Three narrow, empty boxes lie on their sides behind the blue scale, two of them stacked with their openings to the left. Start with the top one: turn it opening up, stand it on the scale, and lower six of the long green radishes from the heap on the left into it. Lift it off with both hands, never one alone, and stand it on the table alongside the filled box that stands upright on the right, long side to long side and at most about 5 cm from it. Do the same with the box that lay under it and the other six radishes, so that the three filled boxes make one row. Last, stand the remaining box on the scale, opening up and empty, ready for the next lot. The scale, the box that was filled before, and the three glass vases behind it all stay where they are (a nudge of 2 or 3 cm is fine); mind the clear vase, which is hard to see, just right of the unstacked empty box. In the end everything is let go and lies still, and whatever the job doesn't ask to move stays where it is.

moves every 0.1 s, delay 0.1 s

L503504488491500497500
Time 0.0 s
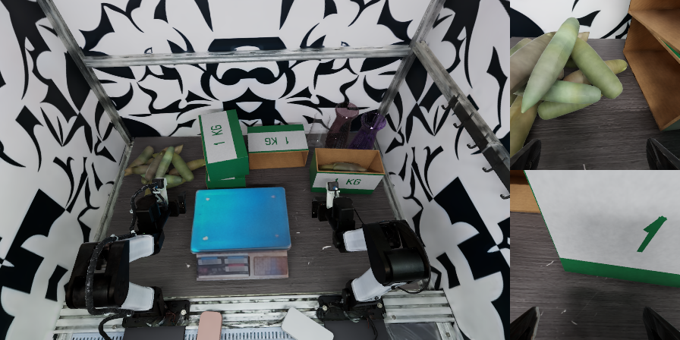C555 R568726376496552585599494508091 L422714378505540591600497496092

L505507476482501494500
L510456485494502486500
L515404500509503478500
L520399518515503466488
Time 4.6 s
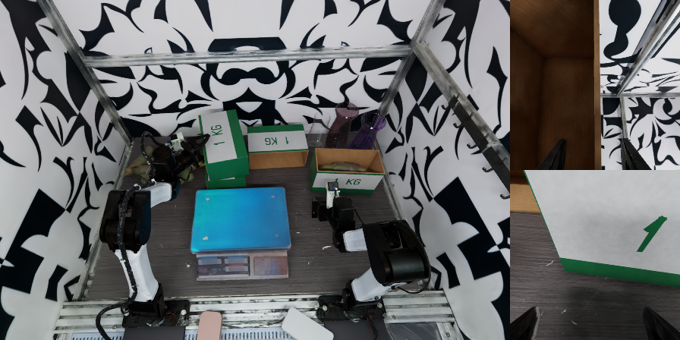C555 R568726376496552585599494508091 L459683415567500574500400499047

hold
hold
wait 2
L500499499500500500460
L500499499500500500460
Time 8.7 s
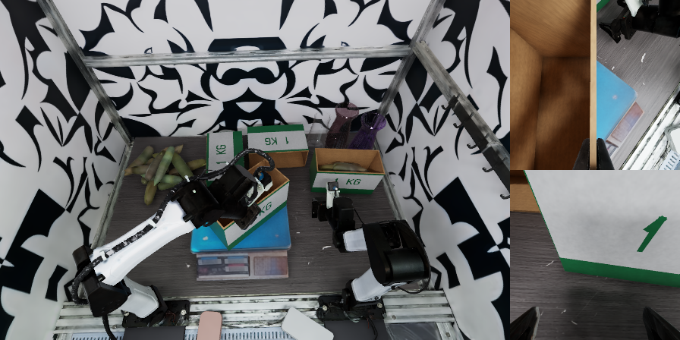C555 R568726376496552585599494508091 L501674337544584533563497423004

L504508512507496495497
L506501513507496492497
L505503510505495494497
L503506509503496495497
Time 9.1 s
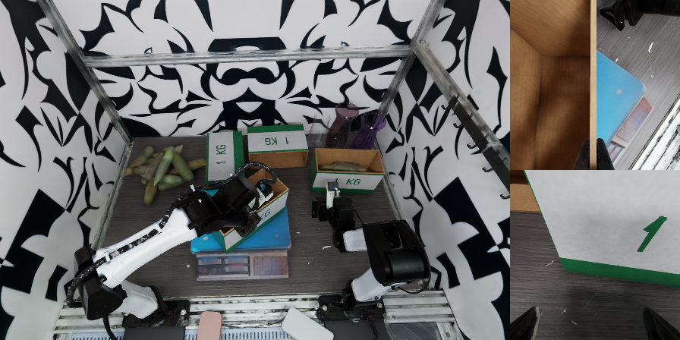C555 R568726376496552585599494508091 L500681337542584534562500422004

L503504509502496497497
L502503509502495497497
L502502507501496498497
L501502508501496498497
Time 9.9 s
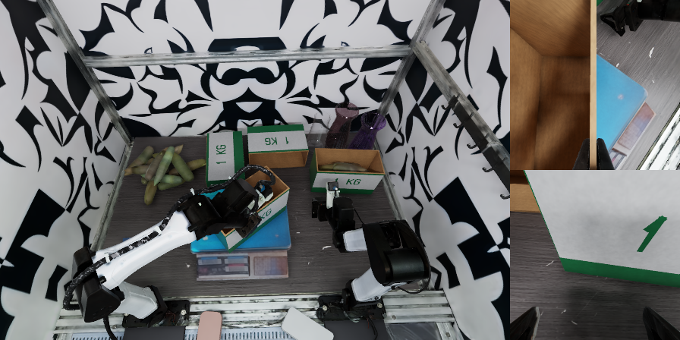C555 R568726376496552585599494508091 L501682338545582537563501422004

L500500504500497499497
L500500504
L500500503
hold
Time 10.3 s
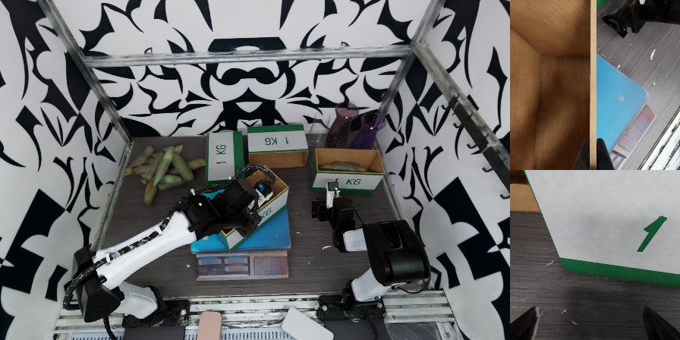C555 R568726376496552585599494508091 L501682338544581538564500423004

hold
hold
hold
L501499500500501500533
L501499500500501500533
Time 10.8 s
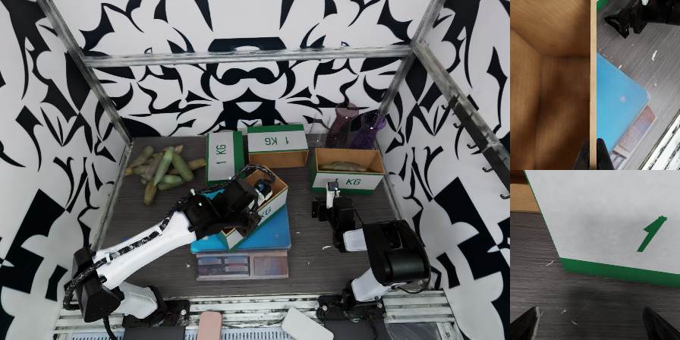C555 R568726376496552585599494508091 L501682339544581538565500424009

L501499500500501500523
L502499499
L502498499
L502498499
L502498498
L502498498
L501498499
L494491493497501503500
L486485488494501507500
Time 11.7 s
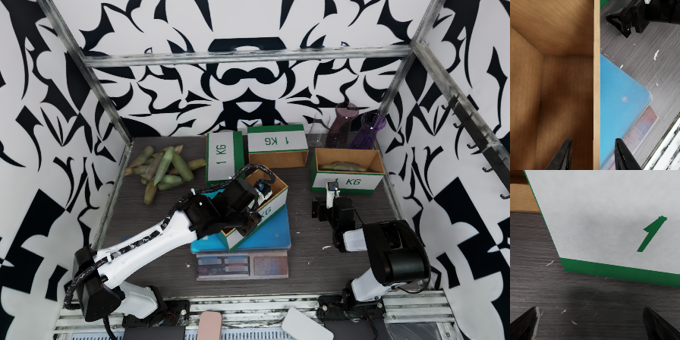C555 R568726376496552585599494508091 L500683339543582538565501424036

L490462491496502505500
L495446496499504502500
L476458514499499502506
L453478529498494505506
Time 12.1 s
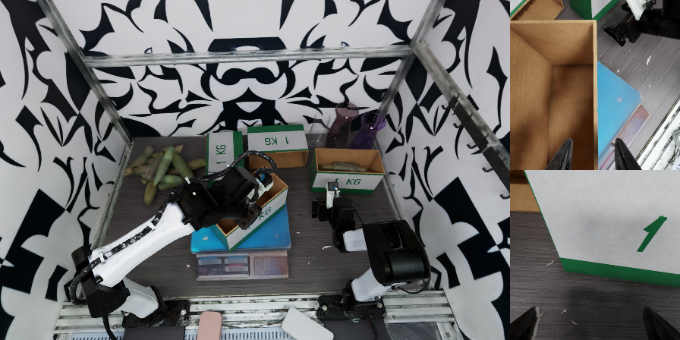C555 R568726376496552585599494508091 L501668340545581539564501423037

L430503540495489509510
L425510542495488510507
L429509541496490507509
L432508542496491506506
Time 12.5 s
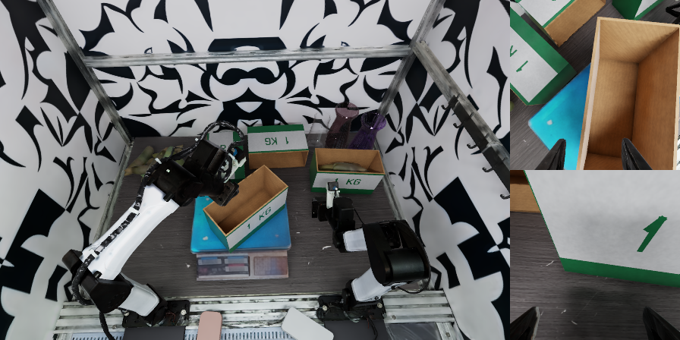C555 R568726376496552585599494508091 L479666356533584544576505435049

L434511543496492505507
L435514544496493505500
L435518542495494504505
L436518543495494503500
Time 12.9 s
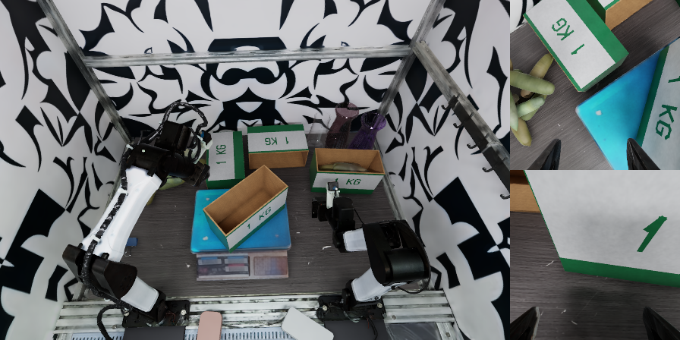C555 R568726376496552585599494508091 L454670372520586546585508448057

L437520542495495502500
L439522540495496502500
L440525538494496501500
L440526538493496501500
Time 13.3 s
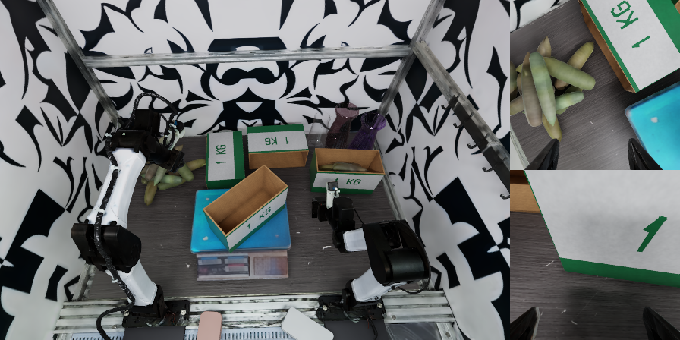C555 R568726376496552585599494508091 L430677388511589544590510457059

L446523536494496500500
L452521533495496499500
L468515522496498498500
L481509513497499498500
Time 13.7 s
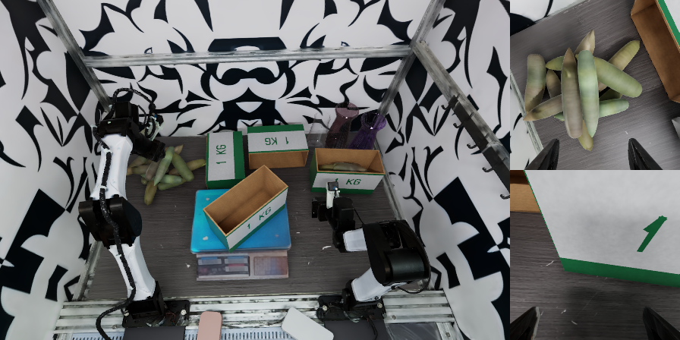C555 R568726376496552585599494508091 L412684402506591542593511464059

L495504502497500497500
L502501496497501497500
L505501493497501497500
L505502494497501497500
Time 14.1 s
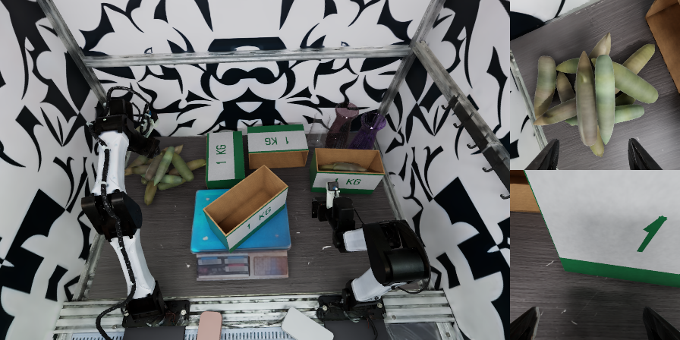C555 R568726376496552585599494508091 L406686407505591542593511466059

L505503494497501497500
L505503494497501497500
L504502495498501497500
L502502496
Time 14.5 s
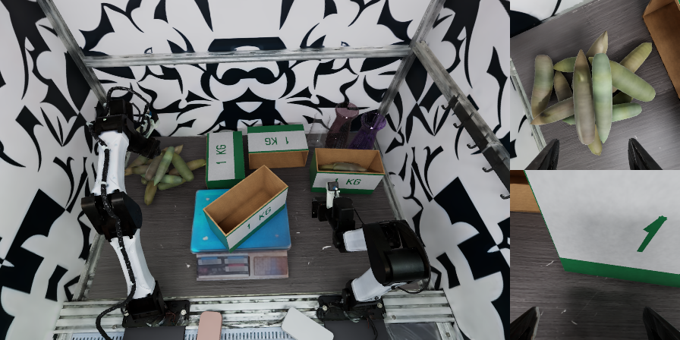C555 R568726376496552585599494508091 L406686406506591541593510465059

L501501498
L500501498
L499501499
hold
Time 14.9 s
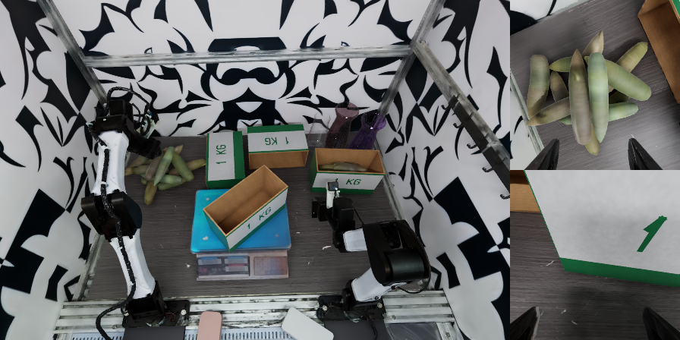C555 R568726376496552585599494508091 L407686405508591540593507464059

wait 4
L491502502501490512500
L481502505502481523500
L492504505505476533500
L509495506510477539500
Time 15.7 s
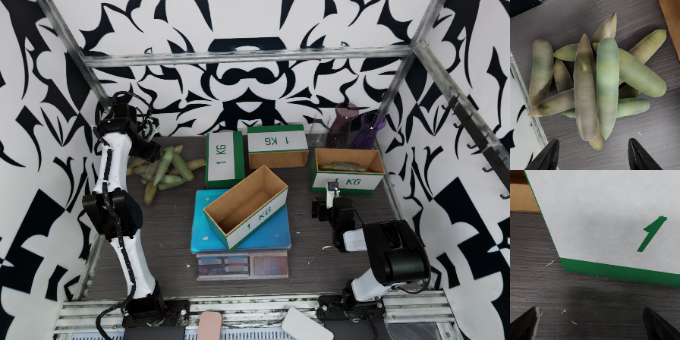C555 R568726376496552585599494508091 L404693404496594535594515471059

L524492504514479541500
L527490505519481541500
L521498506520485535500
L517505507518489530500
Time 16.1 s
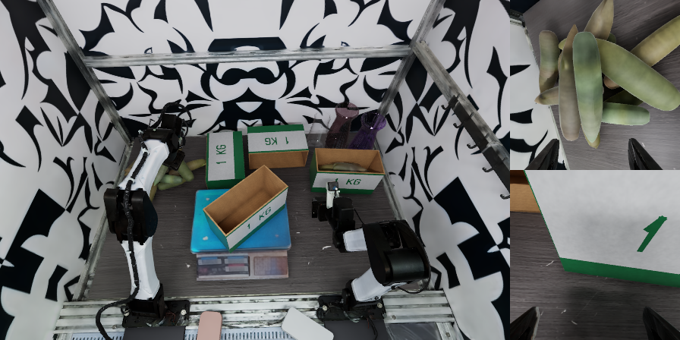C555 R568726376496552585599494508091 L418701403460585534585548478059

L500503513517491521500
L484502518515492515500
L473507521512492510500
L470513520509493507500
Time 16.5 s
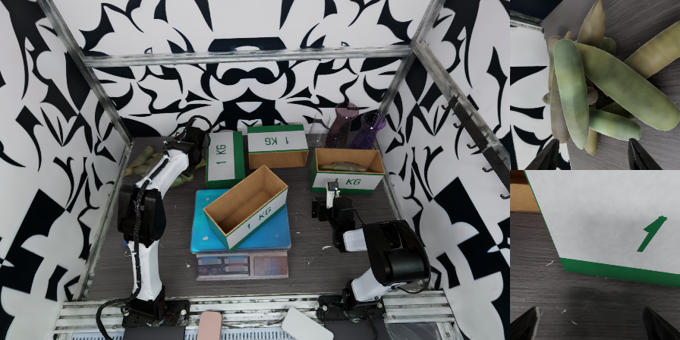C555 R568726376496552585599494508091 L422706404445574540575564485059

L470517519506495506500
L472518516504496506500
L477516513503497506500
L481513510502497505500
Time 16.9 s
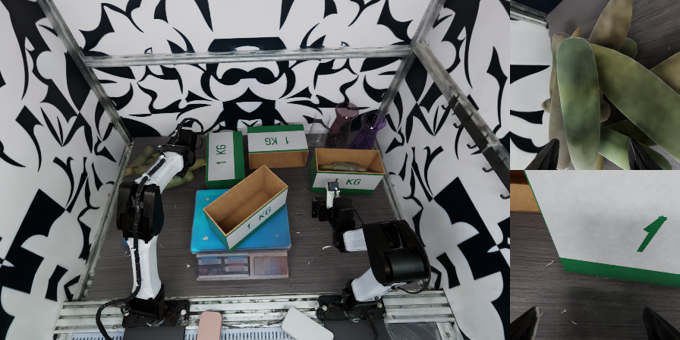C555 R568726376496552585599494508091 L413712408442572539574566490059

L487507507502497505500
L492502506502498505500
L495499505503498504500
L496497504503498504500
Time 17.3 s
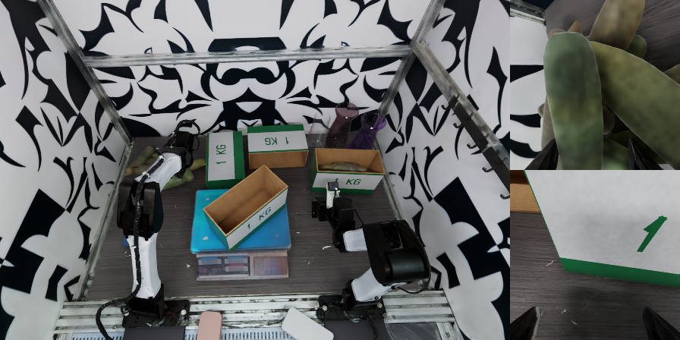C555 R568726376496552585599494508091 L410716409441571538574567489059

L496497504503498504500
L496498503503498504500
L496498502502498504500
L496499501501498503500
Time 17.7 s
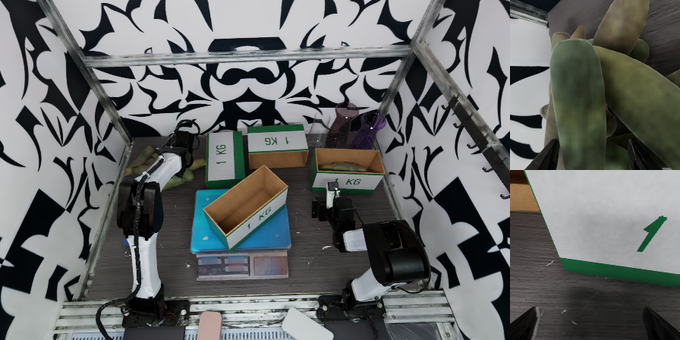C555 R568726376496552585599494508091 L410715409441570539573567491059

L498500500
hold
L500498501
L501497501
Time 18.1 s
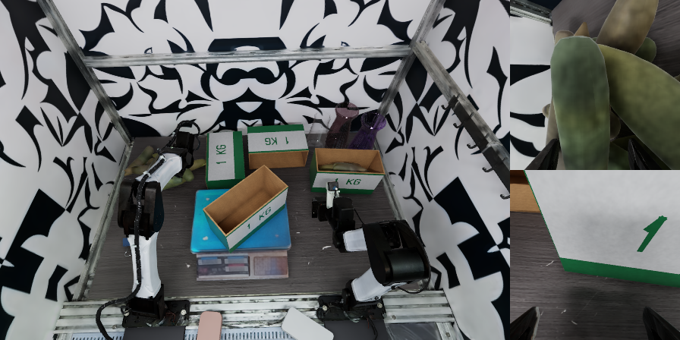C555 R568726376496552585599494508091 L409716409438568538571569492059

L501498501
L501498501
L500498501
L500498501
L501498501
L501498501
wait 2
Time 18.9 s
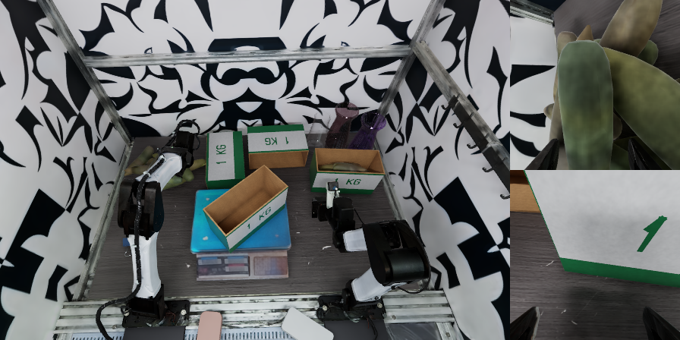C555 R568726376496552585599494508091 L409715410438568539572569493059

hold
hold
hold
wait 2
L497501501500500500490
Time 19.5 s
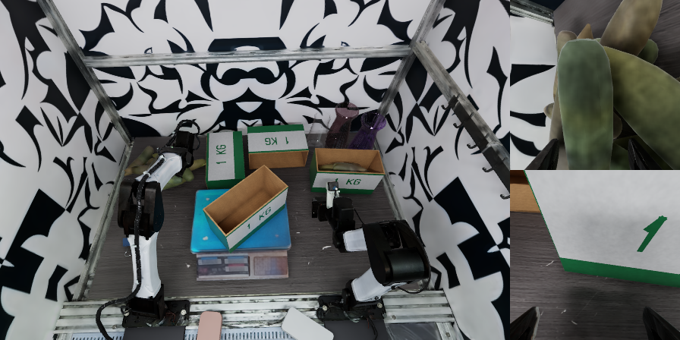C555 R568726376496552585599494508091 L409715410438568539572569493059

L493502503500500500490
L494502503500500500460
L495502503500501500460
L497502503500501500466
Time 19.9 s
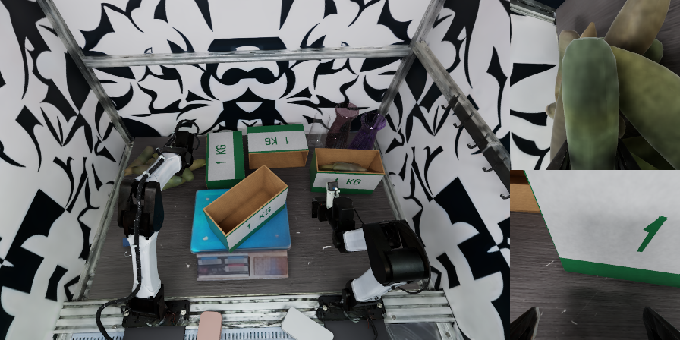C555 R568726376496552585599494508091 L408715410437568538571570493035

L499503502500501499466
L499503502500501499466
L499503502
L499503502
L499503502
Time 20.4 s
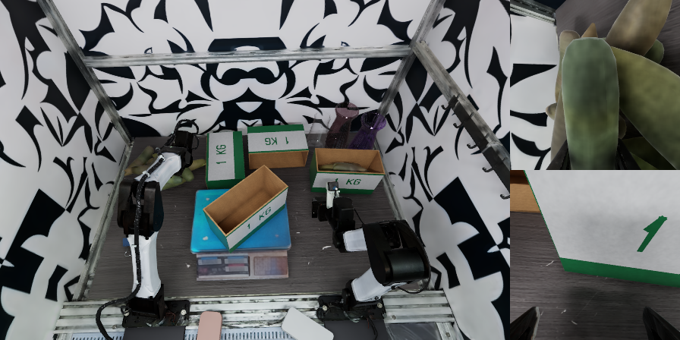C555 R568727376496552585599494508091 L408715410437568538571570493035

L499503502
L498494495499500500490
L498486488497500500490
L509465486499502497490
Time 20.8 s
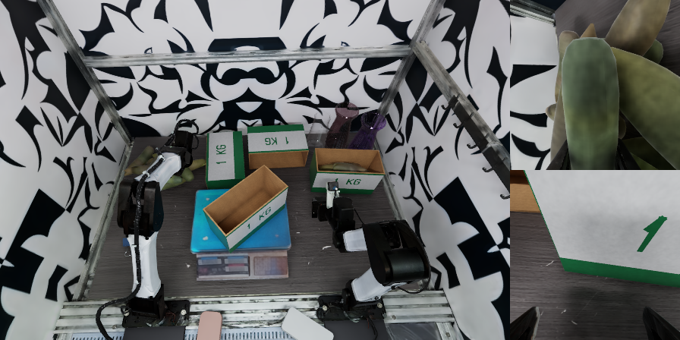C555 R568727376496552585599494508091 L408715410437568538571570493035

L520443485500505494490
L538428473500511489490
L551415466503515486490
L563416454503519483490
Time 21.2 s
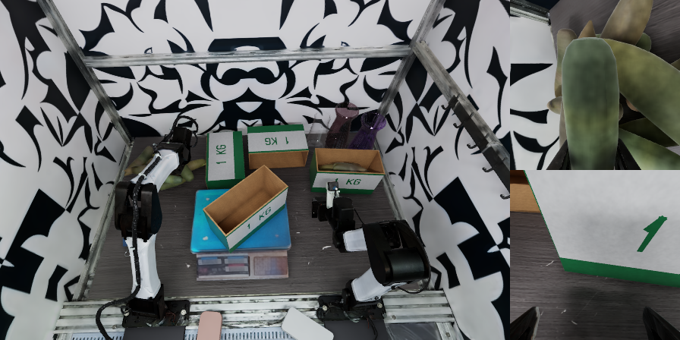C555 R568727376496552585599494508091 L412707407444573539575564487035

L567426447500522482490
L565441441496523482490
L562451438493523482490
L561454437492524482490
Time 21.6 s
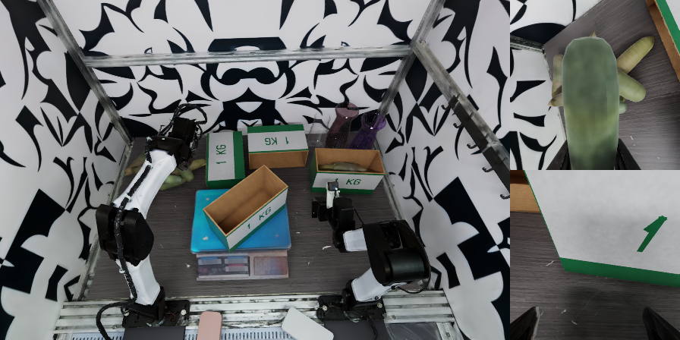C555 R568727376496552585599494508091 L432685395468580551582551472035

L562449438493524481490
L561441441497523481490
L558436442499521481490
L554441444501516483490
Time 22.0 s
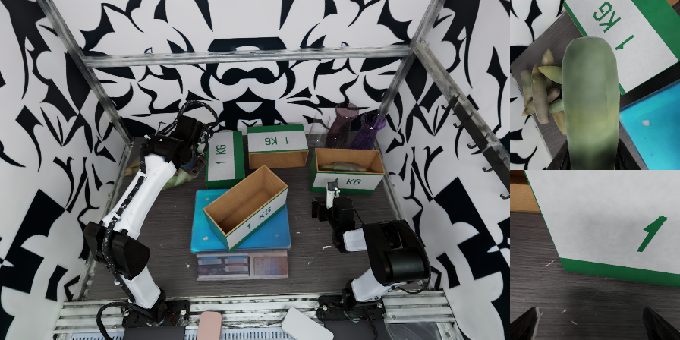C555 R568727376496552585599494508091 L451673382495586550580533451035

L551446447501511486490
L555469443499507491490
L559487440496505496490
L556504442494504500490
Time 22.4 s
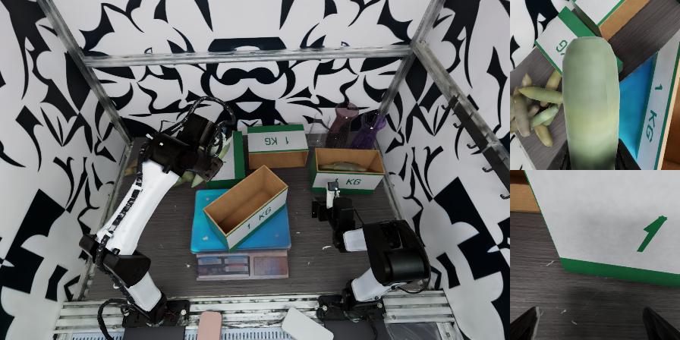C555 R568727376496552585599494508091 L471660368514585551575524439035

L547508450495502503490
L529506468498499503490
L517502480500498502490
L503495489502496501490
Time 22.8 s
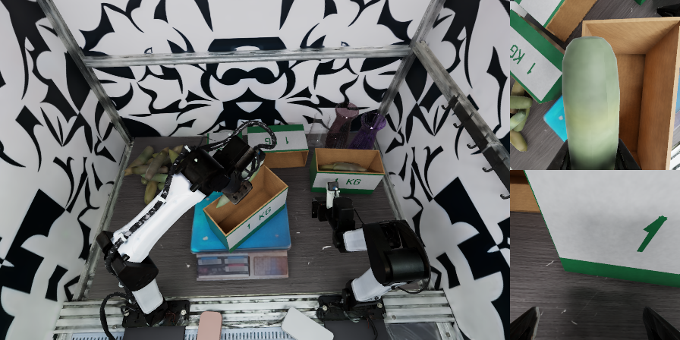C555 R568727376496552585599494508091 L489664354517589543569521430035

L496491494503496501490
L494491496503497501490
L496491495502498501490
L496491495
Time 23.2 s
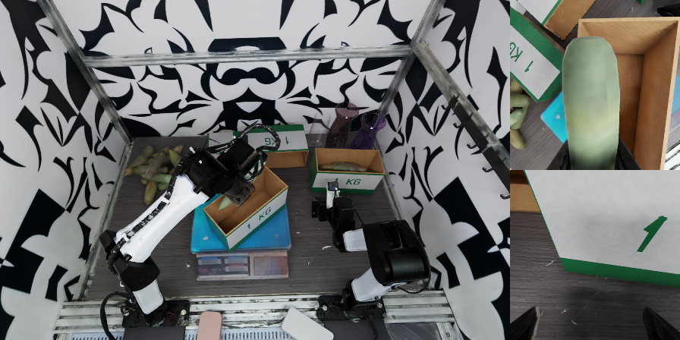C555 R568727376496552585599494508091 L490665353515589543570521432035

L496491495
L496493495
L497495497
L497496498
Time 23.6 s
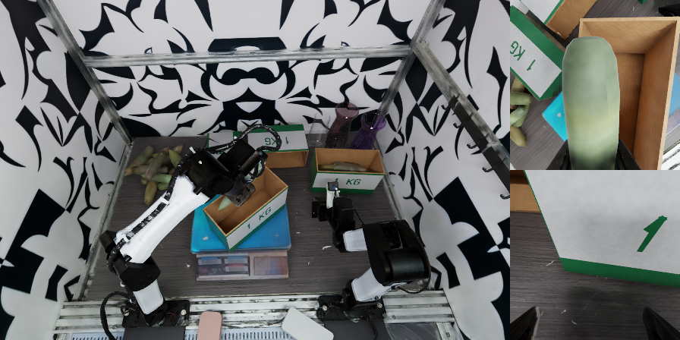C555 R568727376496552585599494508091 L490664352514589544570522433035

L498495499
L499496499
L499496499
L500497499
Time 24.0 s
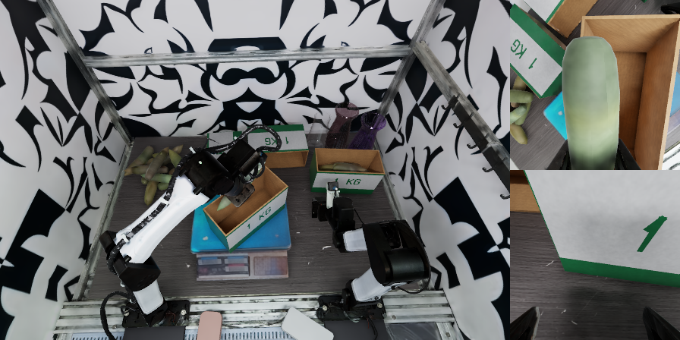C555 R568727376496552585599494508091 L489664352513589544571523433035

L500497499
L500497499
L500497499
hold
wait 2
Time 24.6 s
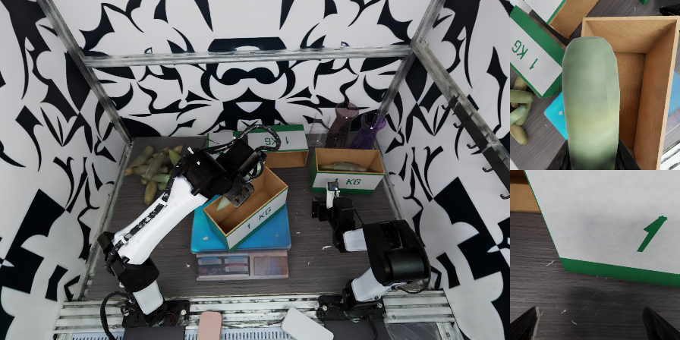C555 R568727376496552585599494508091 L489663352514588545571523433035

hold
L500513501497500503490
L500525502495500506490
L501546504491500511490
L502566506487500516490
L504573508486500516490
L505574510487500515490
